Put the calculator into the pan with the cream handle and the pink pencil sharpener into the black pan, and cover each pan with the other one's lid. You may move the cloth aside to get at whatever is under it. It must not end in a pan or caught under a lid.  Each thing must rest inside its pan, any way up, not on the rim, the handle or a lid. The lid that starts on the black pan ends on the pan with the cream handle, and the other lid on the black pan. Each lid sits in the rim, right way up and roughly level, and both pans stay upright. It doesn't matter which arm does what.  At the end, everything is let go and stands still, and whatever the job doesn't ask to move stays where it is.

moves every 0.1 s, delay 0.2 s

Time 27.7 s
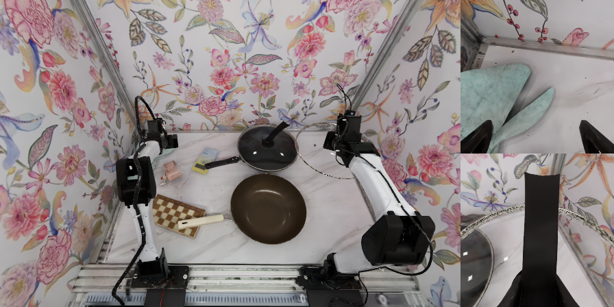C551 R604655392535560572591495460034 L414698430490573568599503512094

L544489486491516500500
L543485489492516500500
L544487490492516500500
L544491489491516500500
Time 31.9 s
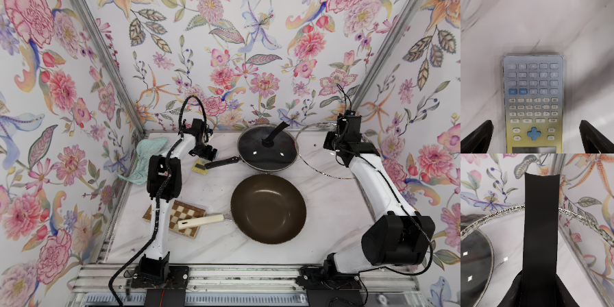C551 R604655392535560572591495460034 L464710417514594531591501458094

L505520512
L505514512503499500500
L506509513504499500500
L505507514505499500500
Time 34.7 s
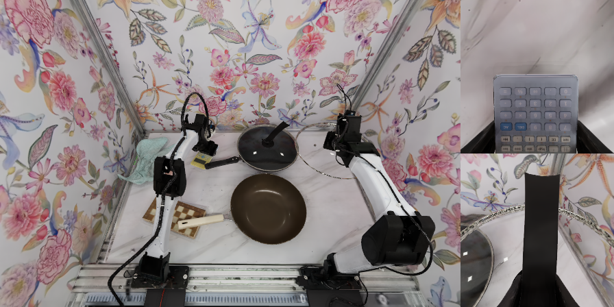C551 R604655392535560572591495460034 L466708422513594531591501458080

L501485503504500499490
L500486503504500499490
L500486503503500499490
L501488502503500499490
L501494501
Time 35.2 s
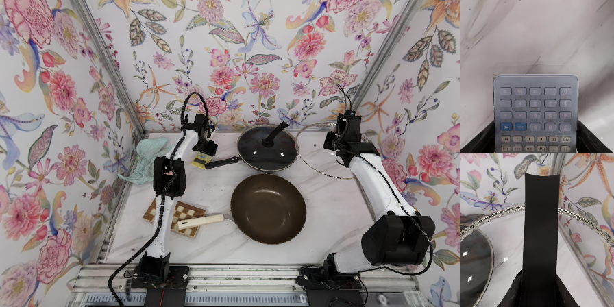C551 R604655392535560572591495460034 L466707422513594531591501458080

hold
L500503500
L500506499
L500506499
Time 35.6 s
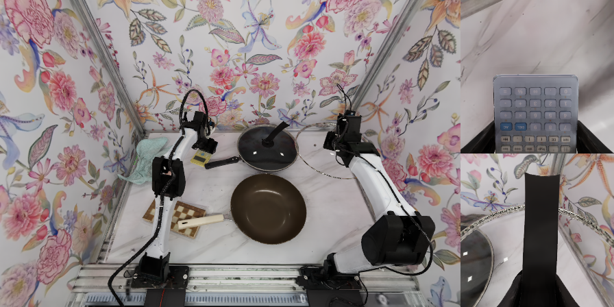C551 R604655392535560572591495460034 L466703423514593534591502458080

L500504499
L500503500
L500503500
L500503500
L500502500
L500503500
L500502500
L492494492
L484485484
L478475477500501500490
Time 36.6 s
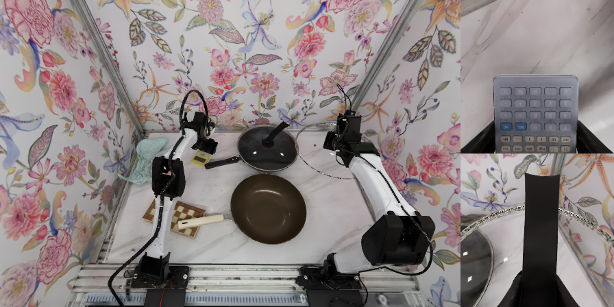C551 R604655392535560572591495460034 L466704423514593533591501458080

L473461479503502500490
L472455481505502500490
L474458478504503500490
L481467472502504500490
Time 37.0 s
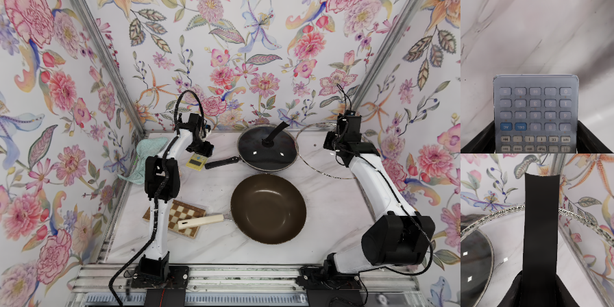C551 R604655392535560572591495460034 L461699415514594530591500458080

L487473467501505501490
L495478462500505501490
L500478460500504501490
L508481461500504500490
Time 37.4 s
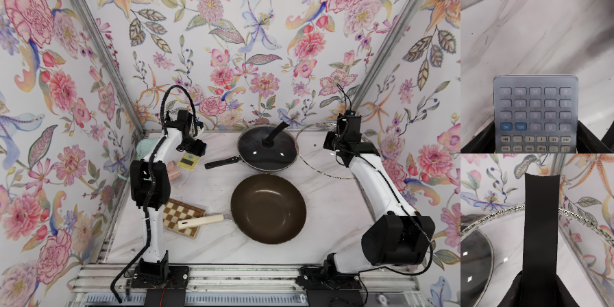C551 R604655392535560572591495460034 L455689407515593533590501457080

L515484462501504500490
L524491464500504501490
L528495465
L528497469
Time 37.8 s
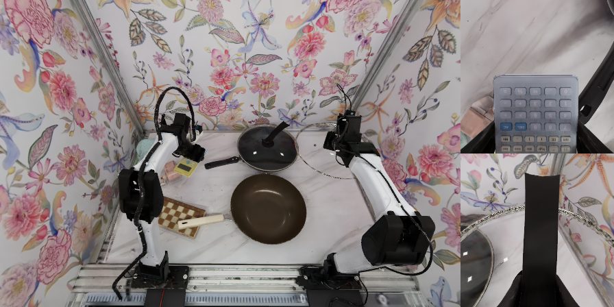C551 R604655392535560572591495460034 L457683394516593532589501454080

L526498470501499501490
L525498472
L525497473502498501490
L525497473502498501490
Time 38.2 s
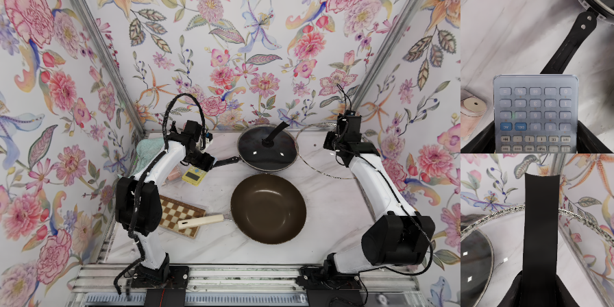C551 R604655392535560572591495460034 L468682382518594530587499450080

L524498473502498501490
L524499473502498501490
L523499473502498502490
L523499473502498502490
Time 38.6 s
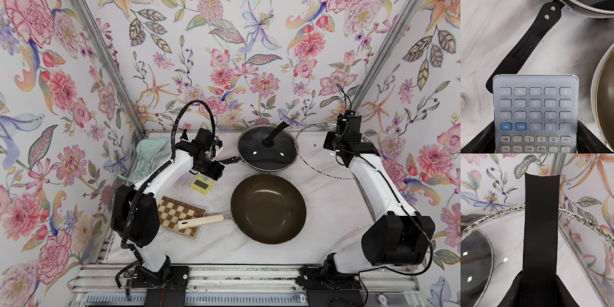C551 R604655392535560572591495460034 L478682372519593530586499449080

L524499473502497502490
L523499473502497502490
L523499474502497502490
L522500474502496502490
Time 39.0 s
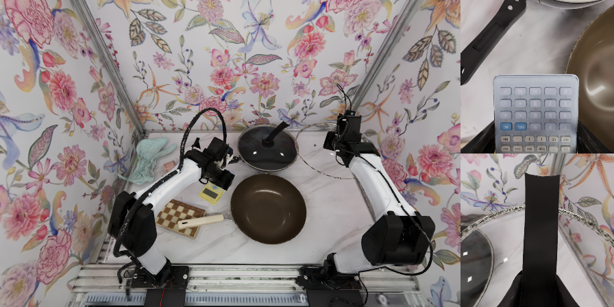C551 R604655392535560572591495460034 L488681361520593530585499447080

L521500473502496502490
L521501473501496502490
L521500473501496502490
L520500473502496503490
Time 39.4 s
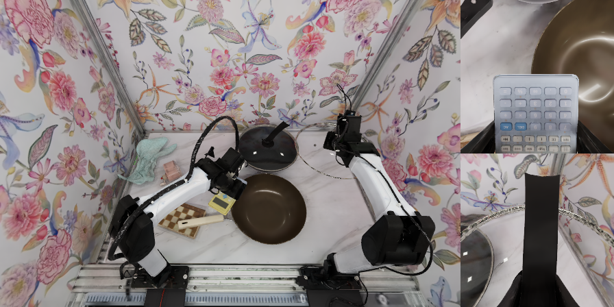C551 R604655392535560572591495460034 L498681351520593530584499445080

L520500473502496503490
L523501476502496503490
L525502480502496503490
L530505491502496503490
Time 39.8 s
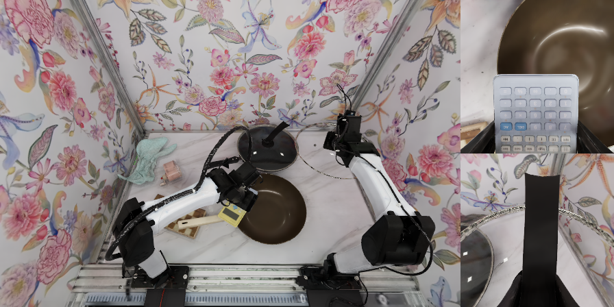C551 R604655392535560572591495460034 L508681340521593530583499444080

L533511499502497504490
L532517512502497505490
L531519520502497505490
L529518527502498504490
